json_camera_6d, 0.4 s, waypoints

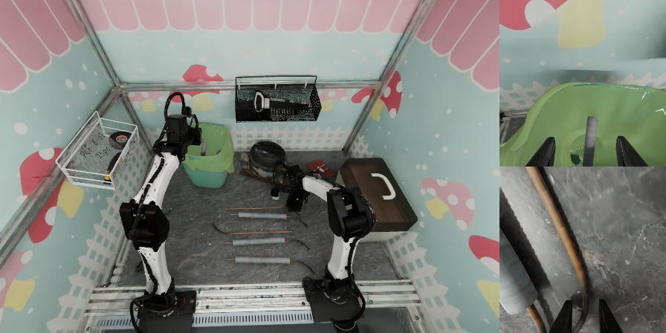R 198 198 992, -11 62 78, 34 -71 61, 21. L -245 -153 895, 3 -41 91, 100 7 0, 52. Camera 908, 2 -63 -77
{"right": {"position": [0.198, 0.198, 0.992], "rotation": [-0.935, -0.329, 0.131, 0.337, -0.714, 0.614], "gripper": 0.021}, "left": {"position": [-0.245, -0.153, 0.895], "rotation": [0.068, -0.908, -0.413, 0.997, 0.074, 0.002], "gripper": 0.052}}

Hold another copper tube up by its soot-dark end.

{"right": {"position": [0.215, 0.182, 0.938], "rotation": [-0.880, -0.419, 0.223, 0.465, -0.669, 0.579], "gripper": 0.022}, "left": {"position": [-0.248, -0.100, 0.847], "rotation": [-0.169, -0.928, -0.331, 0.983, -0.134, -0.127], "gripper": 0.052}}
